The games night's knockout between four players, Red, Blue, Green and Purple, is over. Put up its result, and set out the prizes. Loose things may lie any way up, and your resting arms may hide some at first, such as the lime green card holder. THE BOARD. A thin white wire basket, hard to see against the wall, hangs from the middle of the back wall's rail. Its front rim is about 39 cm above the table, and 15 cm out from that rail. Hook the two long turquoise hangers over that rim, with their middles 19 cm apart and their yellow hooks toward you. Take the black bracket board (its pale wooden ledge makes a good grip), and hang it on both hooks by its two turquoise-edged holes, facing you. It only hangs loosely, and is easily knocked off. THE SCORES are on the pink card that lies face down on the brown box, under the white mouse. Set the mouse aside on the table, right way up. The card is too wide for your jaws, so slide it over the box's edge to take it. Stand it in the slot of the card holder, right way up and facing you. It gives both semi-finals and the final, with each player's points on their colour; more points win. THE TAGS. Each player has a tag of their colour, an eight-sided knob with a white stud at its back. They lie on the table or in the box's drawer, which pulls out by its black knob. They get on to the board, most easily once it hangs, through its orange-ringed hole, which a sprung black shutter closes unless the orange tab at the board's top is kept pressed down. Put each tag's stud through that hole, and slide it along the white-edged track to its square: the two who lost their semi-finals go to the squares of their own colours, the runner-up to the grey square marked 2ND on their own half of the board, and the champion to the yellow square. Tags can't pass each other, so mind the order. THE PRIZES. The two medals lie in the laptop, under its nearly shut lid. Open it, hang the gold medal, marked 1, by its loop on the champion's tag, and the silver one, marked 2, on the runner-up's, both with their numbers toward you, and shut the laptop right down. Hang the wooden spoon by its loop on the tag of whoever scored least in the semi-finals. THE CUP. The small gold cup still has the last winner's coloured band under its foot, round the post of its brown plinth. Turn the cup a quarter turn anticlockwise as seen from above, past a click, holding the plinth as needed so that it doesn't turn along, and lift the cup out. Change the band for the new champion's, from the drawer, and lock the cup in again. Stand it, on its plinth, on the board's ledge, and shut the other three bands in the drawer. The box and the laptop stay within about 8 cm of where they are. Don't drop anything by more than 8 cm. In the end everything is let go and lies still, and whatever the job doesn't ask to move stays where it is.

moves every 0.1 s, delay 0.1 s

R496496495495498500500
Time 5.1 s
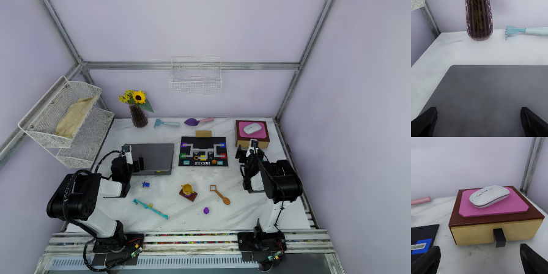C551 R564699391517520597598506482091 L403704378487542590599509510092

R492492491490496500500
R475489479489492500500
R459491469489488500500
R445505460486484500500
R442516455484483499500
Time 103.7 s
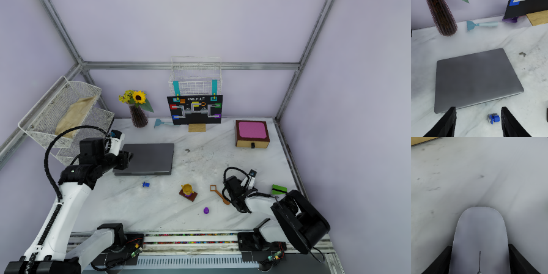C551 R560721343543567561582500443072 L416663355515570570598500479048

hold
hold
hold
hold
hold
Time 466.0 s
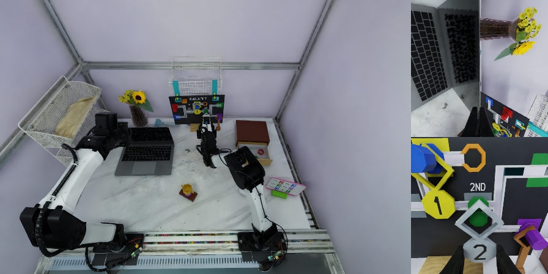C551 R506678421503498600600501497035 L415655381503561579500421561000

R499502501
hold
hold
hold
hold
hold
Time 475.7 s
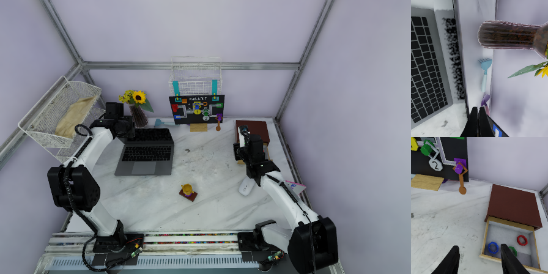C551 R550668374497554584599491509047 L410670398504574567500433574000

R516498464487495503500 L497527456484499500500
R517503461485494503500 L498532450482499499500
R515504465486495502500 L498532453482499499500
R512500467488495502500 L498537451480499499500
R507500469489494503500 L498540450480499500500
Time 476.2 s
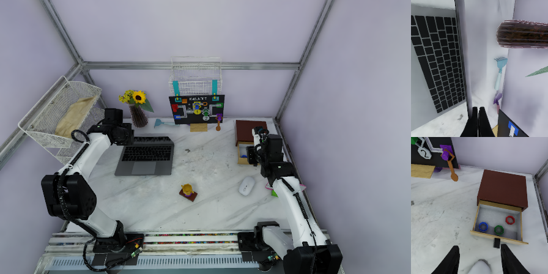C551 R558666365495562578599496509047 L410675389504580560500440580000

R504503474491494503500 L497537454481499500500
R501503479494495502500 L497538453483498500500
R494503484496494501500 L497539455486498500500
R494501488498495500500 L497534460488498500500
R495499490499496500500 L497535463491498500500
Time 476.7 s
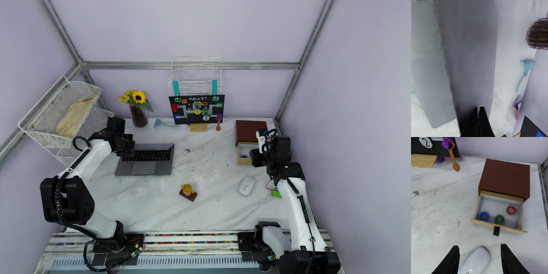C551 R561667360491568572599500513047 L411688375505589546500454589000

R496498491 L497536467494498500500
R497498493 L497533470495498500500
R498499495 L496534474496498500500
R499500498 L496531480497498500500
L496532480
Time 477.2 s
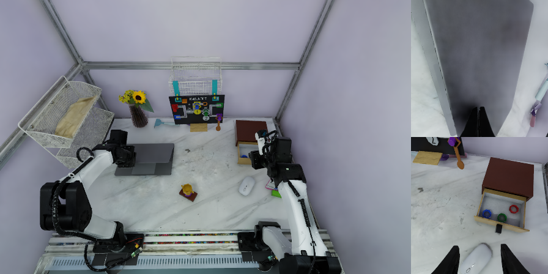C551 R560666358489569572599500515047 L411698368505590544500456590000

L496523483497498500500
L496520486
L496518488
L496520486
L496520485497498500500
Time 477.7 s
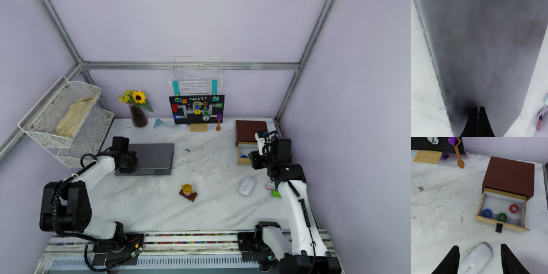C551 R559666358489569572599500516047 L411706366505590544500456590000

L496519486497498500500
L496518486496498500500
L496518486496498500500
L496519486496498500500
L496519485495498500500
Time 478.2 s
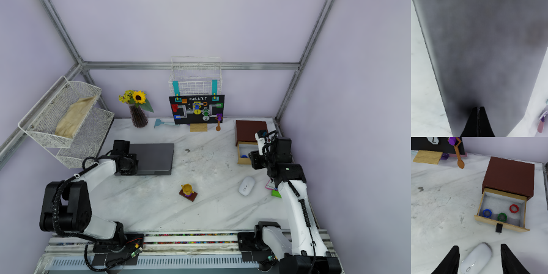C551 R559666358489569572599500516047 L411709365505589546500454589000

L496517485495498500500
L496515486494498500500
L496514485494498500500
L496514485494498500500
L496514485494498500500
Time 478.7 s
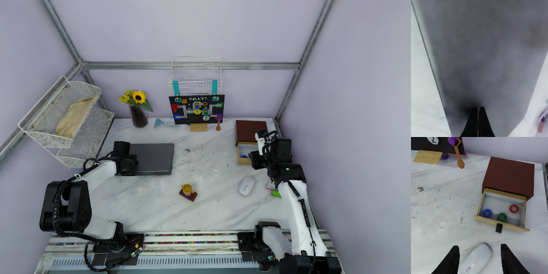C551 R559666358489569572599500516047 L411710365505589546500454589000

L496512486494499500500
L498508490495499500500
L499505493496499500500
L500504495
L500502496
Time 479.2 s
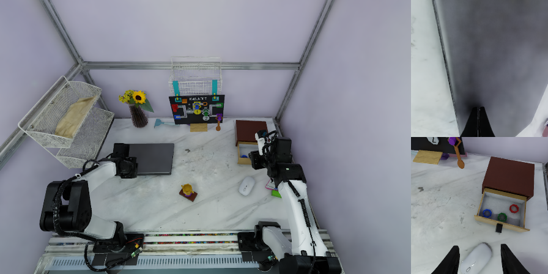C551 R559666358489569572599500516047 L410712362504590543499457591000

L500501498
hold
hold
L500503501
L500505501
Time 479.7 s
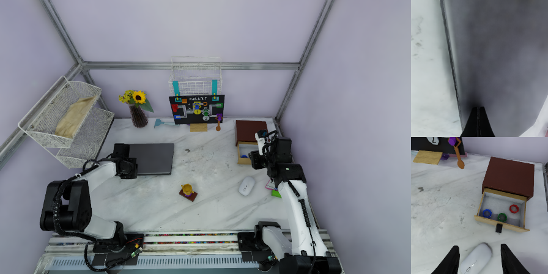C551 R559666358489569572599500516047 L410713361504591541499459591000

L500507501
L500507502
L500507504
L499505505503500501500
L499505506503500501500
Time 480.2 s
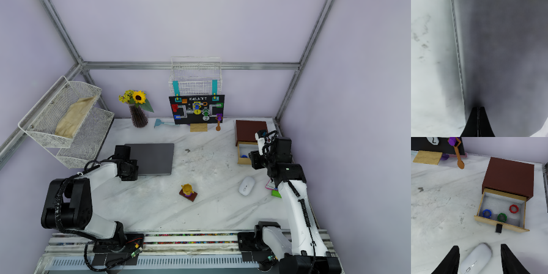C551 R560666358489569572599500516047 L410717360504592539499461592000

L499506506503500501500
L499507505
L500511502
L500514500
L500515498
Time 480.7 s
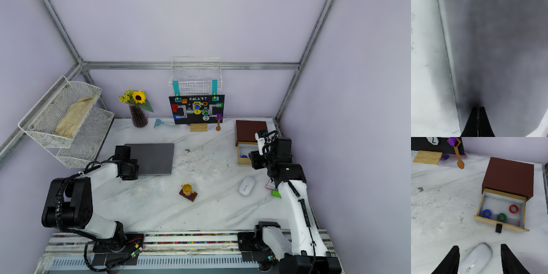C551 R560666358489569572599500515047 L410716363504590544499456590000

L500500500500500500500
L500500500500500500500
hold
L501501498
L501496496
L501492495497500500500
L501487493496500500500
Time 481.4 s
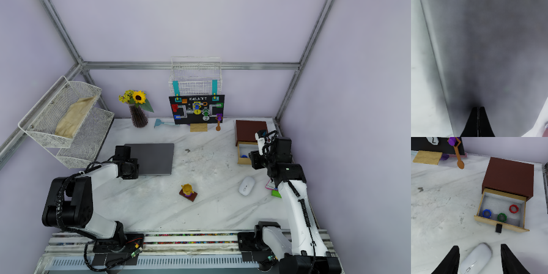C551 R560666358489569572599500515047 L410716364504589546498454589000

L500482491496500500500
L501476493497504501500
L502470496499507502500
L503464500501513504514
L503462499500519505506
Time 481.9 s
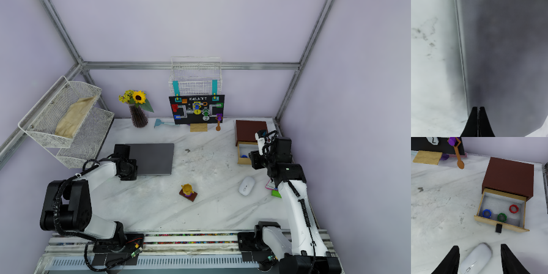C551 R560666358489569572599500515047 L410712359504593537502463593003

L505461493498527506505
L506462487496532507500
L508459478496538509507
L509455470496543510506
L512454464497546510509
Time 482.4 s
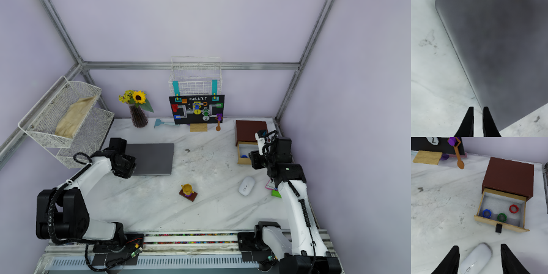C551 R560666358489569572599500515047 L411700354507595529537470588011

L515454460498547511507
L523461460499548511510
L531467461499549511507
L539474466499550511510
L543479471499550511507
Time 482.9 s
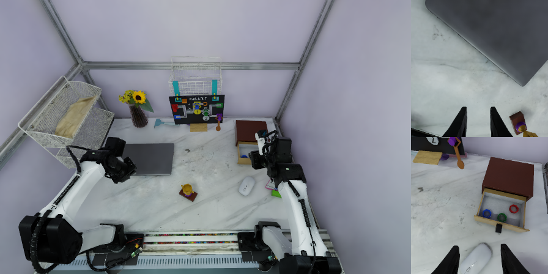C551 R560666358489569572599500515047 L421687339511597521582480553027

L546483475500550511509
L546485478501549510506
L548488481501549509510
L549491484501549509507
L551493487501551508510
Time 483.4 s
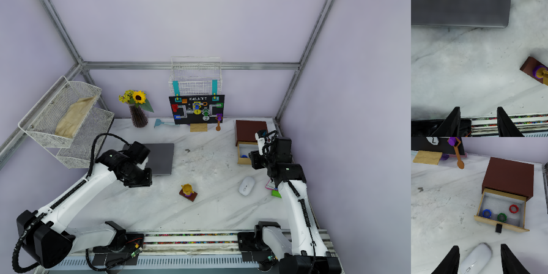C551 R560666358489569572599500515047 L442685329509599509599492491042

L553494489502552507506
L554497495502553506509
L555499499502554505507
L553504508501552505510
L552508514500551504507
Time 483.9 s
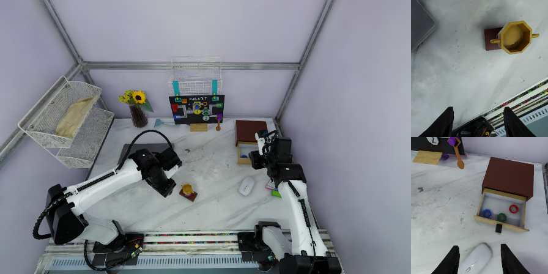C551 R560666358489569572599500515047 L463688325502600501573499431057

L550510520500546503508
L549511522501541501505
L538511516501532500505
L528511510500524499500
L517505506501515498500
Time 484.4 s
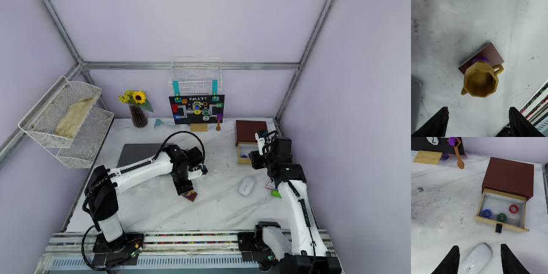C551 R560666358489569572599500515047 L478696331494600497536499407067

L513498505502510497500
L512493505503506495500
L512492504503504495500
L512492504503503495500
L511492504503503496500
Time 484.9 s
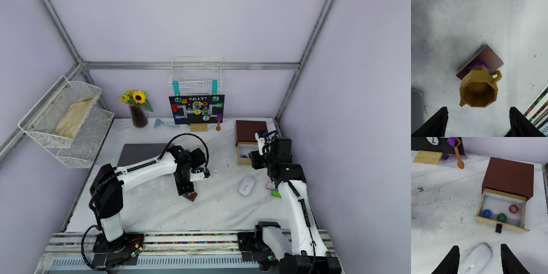C551 R560666358489569572599500515047 L478698331493600497530499405067

L510493504502503496500
L506495503501502497500
L503498501
hold
hold
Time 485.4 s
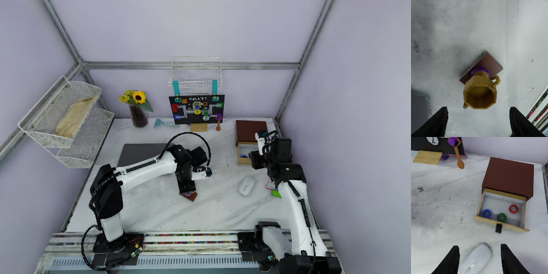C551 R560666358489569572599500515047 L481696332496600499527500404067

hold
L500508499
L500515499
L500520498
L498518497
L498516497499499501495
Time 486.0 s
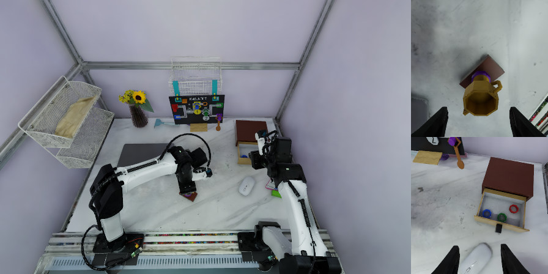C551 R560666358489569572599500515047 L482699333497600500527501404067

L499516497499499501495
L497518496
L497518496498500502500
L497518496498500502500
L497519495498499503500
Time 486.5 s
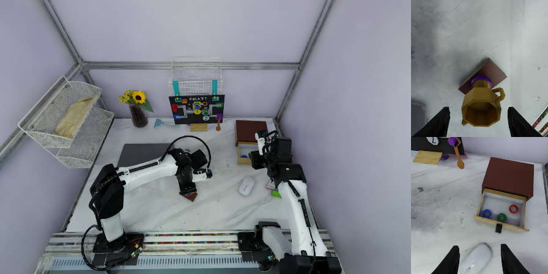C551 R560666358489569572599500515047 L482702333499600501527501404063

L496518495498499503500
L496515495498499503500
L496512495498500502500
L495510495498499502500
L495510495498499503500
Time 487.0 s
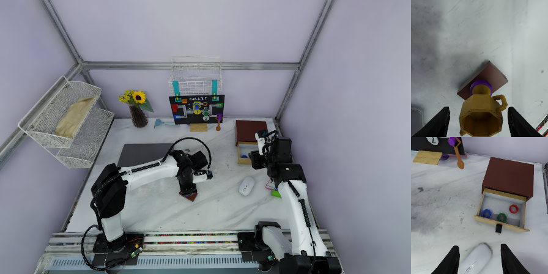C551 R560666358489569572599500515047 L483704333499600501527501404063

L495509495498499503500
L496507496498499502500
L496506497
L498503498
hold
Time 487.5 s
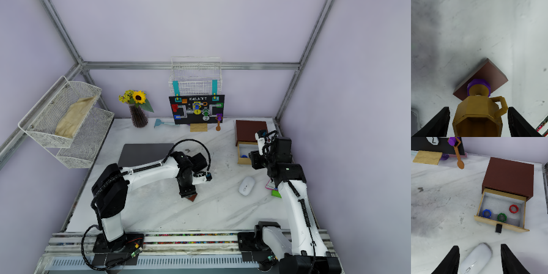C551 R560666358489569572599500515047 L481706332496600499527500404063

hold
L500500500500500500460
L500500500500500500460
L500500500500500500460
L500500500500500500460
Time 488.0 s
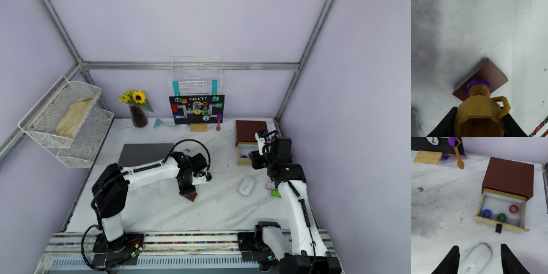C551 R560666358489569572599500515047 L481706332496600499528500404044

L500500500500500500460
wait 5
L500501500
hold
hold
hold
L500507500
L500509500
L500510500500488500490
L499509499499475500490
L499509499499464500490
L500509499499458500490
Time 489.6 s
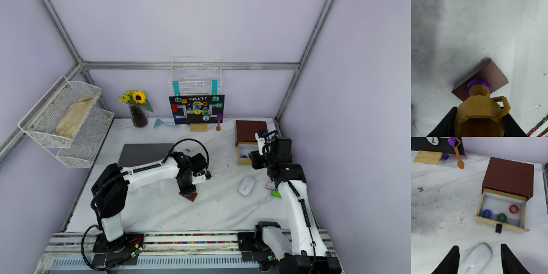C551 R560666358489569572599500515047 L481706332497600499543500410044

L500509499498455500490
L500509499498454500490
L499510499498453501490
L499510499498453501490
L499511499498452501490
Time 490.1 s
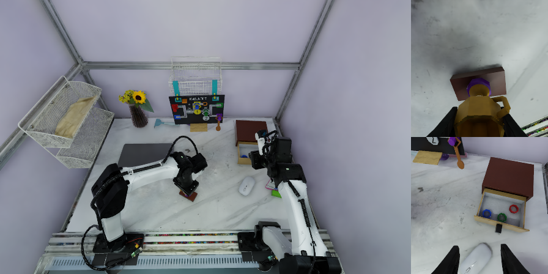C551 R560666358489569572599500515047 L481706332499600497584500445044

L499512499498452501490
L500512499498452501490
L499512499498452501490
L499513499498452501490
L499513499498452501490
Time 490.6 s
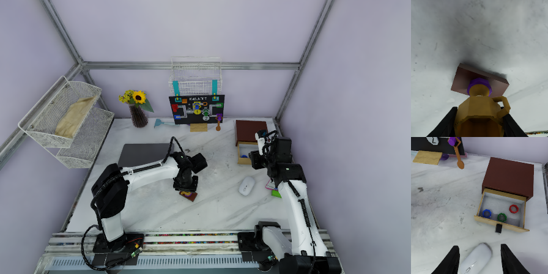C551 R560666358489569572599500515047 L481706332501600497600499499044

L499513499498465501490
L499513499498478501490
L499513499498489501490
L499513499498494501490
L500500500500500500490
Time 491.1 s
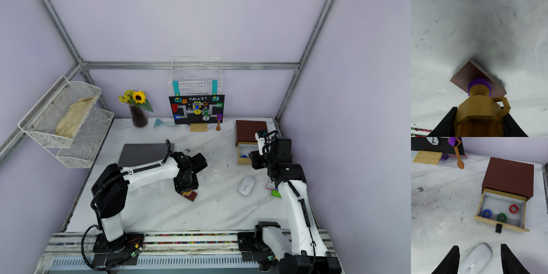C551 R560666358489569572599500515047 L481706331502600498596498527044

L500500500500500500490
L500500500
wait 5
L501496501
L501493501
L501489501
L501485501
L500482501
L499480500
L498480500
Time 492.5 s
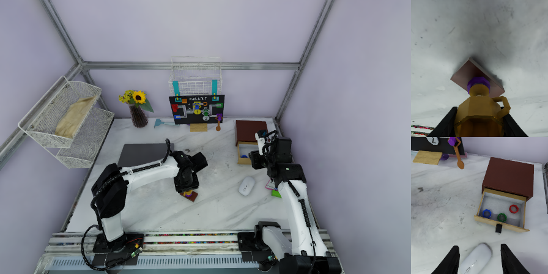C551 R560666358489569572599500515047 L481704331504600497596497527044

L498479500
L497478500
L497477500
L497480500
L497483499
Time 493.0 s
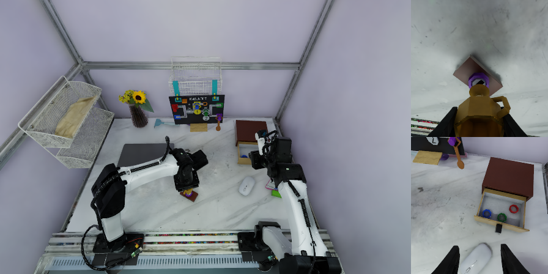C551 R560666358489569572599500515047 L482701332504600497596497527044

L496486499
L496488499
L497488500
L497487500
L498488500
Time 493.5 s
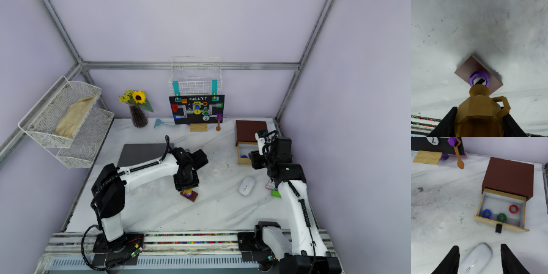C551 R560666358489569572599500515047 L481700331503600496596499527044

L498490501
L498493501
L499495501
L500498502
hold
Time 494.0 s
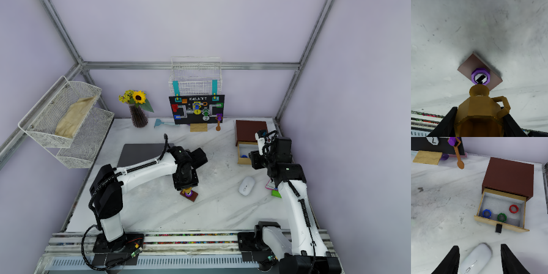C551 R560666358489569572599500515047 L481697331503600497596498527044

hold
hold
L494485497499498502490
L489470493498497504490
L489449494499494502490
L490438494500492500490
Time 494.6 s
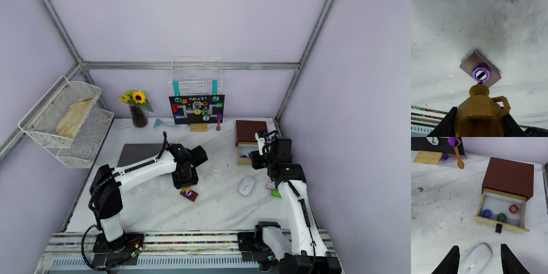C551 R560666358489569572599500515047 L481689331503600498596498528044

L501436503504492494490
L511440511507492489490
R501502499499499499500 L521445519510492485490
R501504497498499497500 L527449524511493483490
R487511493496491494500 L531452528511493482490
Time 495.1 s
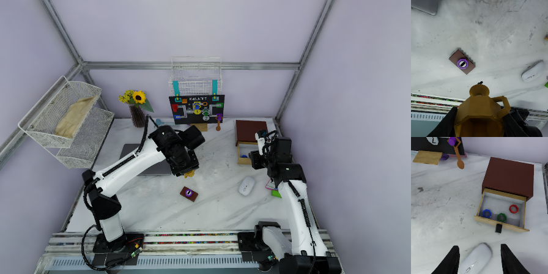C551 R560666358489569572599499516047 L487659337524596513590472534044

R474517488493484491500 L534456532511494483490
R457526483490475489500 L523458526511495484490
R449532480489470487500 L511456519511496485490
R444537477488466485500 L486456513511496488490
R442539475488463484500 L469450513513496489490
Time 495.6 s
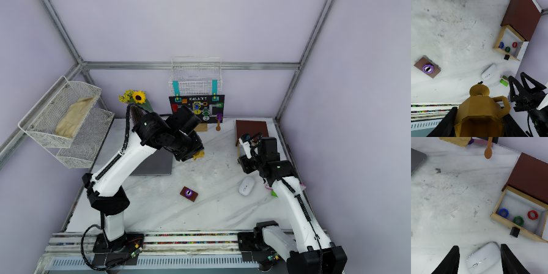C551 R544671355478575562590492542047 L494640343543586528580449532044

R442541473488462483500 L453459521513494494490
R443540473489461482500 L446465529514493497490
R444537473491460483500 L451486543510492502490
R444533474493459484500 L458506553506492507490
R445533474493458484500 L466533543497494511490
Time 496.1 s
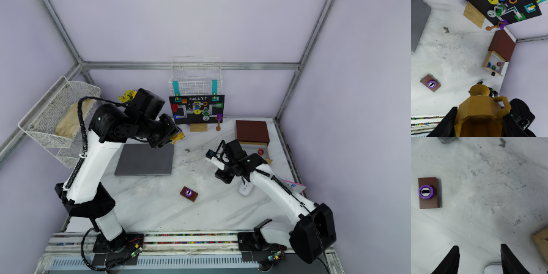C551 R514689345468589532549487586047 L471625354542577547572440534044

R446533473492458484500 L469552529489495514490
R446534473493458484500 L472565506483497515490
R447534473493458485500 L472562491482497513490
R452533478494464488500 L472557478483497511490
R457531484495470490500 L473553474483496509490
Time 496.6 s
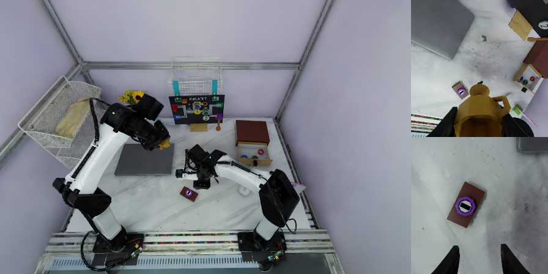C551 R487702339474596509496490599047 L457649354521594528579467551044

R478530486495479492500 L476555473483496509490
R494530485494486493500 L478557475482495509490
R506521485494492494500 L484553480484495508490
R507514487495495495500 L488545486487495506490
R508510487495497496500 L492537491491495504490
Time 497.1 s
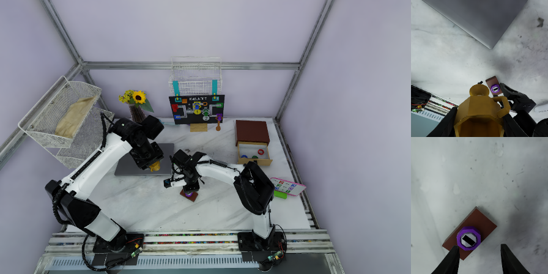C551 R480709338478597504479491597047 L448667342507600507580490559044

R508510487495497496500 L492533493493495503490
R508510487495498496500 L495522497496496501490
R508510487495498496500 L498513501498497500490
R507509488495498496500 L501507503
R506507491496498497500 L501506503
